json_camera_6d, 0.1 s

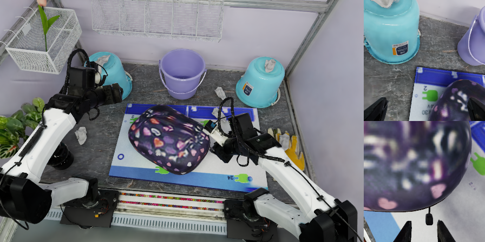R 126 103 811, -46 16 87, 62 -65 45, 31. L -276 -107 800, 11 -27 96, 98 -12 -15, 92. Camera 865, 2 -53 -85
{"right": {"position": [0.126, 0.103, 0.811], "rotation": [-0.636, -0.744, -0.205, 0.616, -0.650, 0.445], "gripper": 0.031}, "left": {"position": [-0.276, -0.107, 0.800], "rotation": [-0.157, -0.954, -0.255, 0.981, -0.122, -0.150], "gripper": 0.092}}

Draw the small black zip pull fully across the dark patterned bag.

{"right": {"position": [0.127, 0.111, 0.828], "rotation": [-0.646, -0.737, -0.200, 0.613, -0.656, 0.439], "gripper": 0.031}, "left": {"position": [-0.276, -0.107, 0.800], "rotation": [-0.157, -0.954, -0.256, 0.981, -0.122, -0.150], "gripper": 0.092}}
